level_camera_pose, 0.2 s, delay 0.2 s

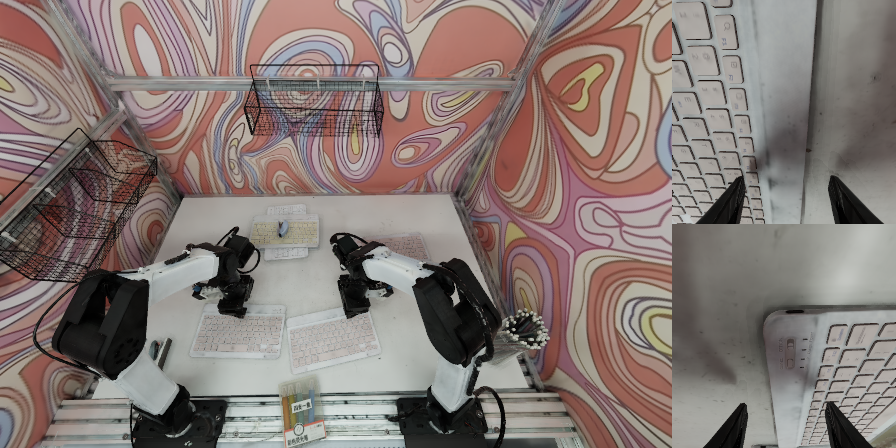R 31 764 315, -21 97 -9, 20 -5 -98, 58. L -275 770 319, 0 100 -5, 3 5 100, 62. Camera 797, 0 78 63, 100 0 0
R508691329479597491520495402058 L431692330500600495503505600062

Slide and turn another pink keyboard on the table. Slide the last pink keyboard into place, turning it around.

R508699329479597490521495402052 L431698330501600495501505600055
